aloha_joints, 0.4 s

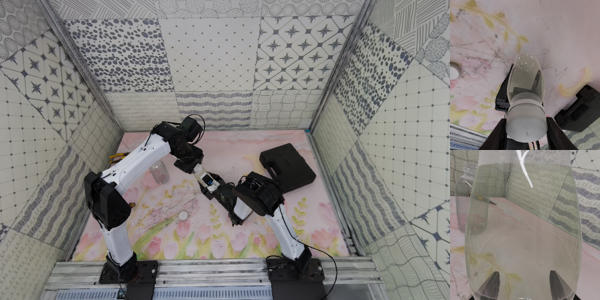R joints 45 129 43 84 4 -16, 363 42 78, 76 65 -6, 64 -72 26, 51. L joints -35 109 108 -74 4 -89, 339 64 203, 16 -21 -97, 79 -56 25, 40. Camera -129 -58 879, 63 0 -77, -1 -100 -1
[-0.617, 1.896, 1.884, -1.289, 0.061, -1.552, 0.46, 0.777, 2.256, 0.743, 1.464, 0.076, -0.273, 0.59]

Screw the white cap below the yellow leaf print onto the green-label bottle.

[-0.633, 1.898, 1.883, -1.283, 0.025, -0.468, 0.43, 0.775, 2.250, 0.744, 1.459, 0.066, -0.270, 0.53]
